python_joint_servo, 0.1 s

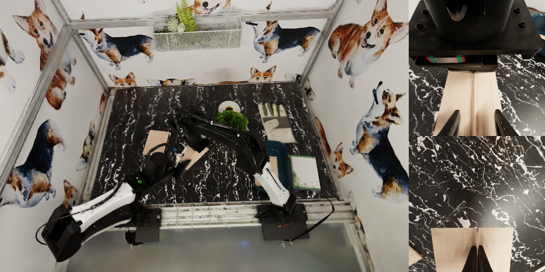R joints 53 130 123 -84 10 99, 276 38 116, 12 -11 -99, -70 -72 0, 2. L joints -46 47 18 1 -1 0, 212 95 136, 63 -61 -48, -70 -71 -1, 40. Camera -191 1 983, 52 1 -86, -3 -100 -3
right.servo_j([0.929, 2.271, 2.150, -1.459, 0.167, 1.732])
right.gripper.move(0.002)
left.servo_j([-0.796, 0.823, 0.313, 0.015, -0.009, 0.003])
left.gripper.move(0.040)

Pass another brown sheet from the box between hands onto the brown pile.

right.servo_j([0.942, 2.283, 2.173, -1.500, 0.200, 1.754])
right.gripper.move(0.000)
left.servo_j([-0.798, 0.901, 0.270, 0.115, -0.007, -0.007])
left.gripper.move(0.041)
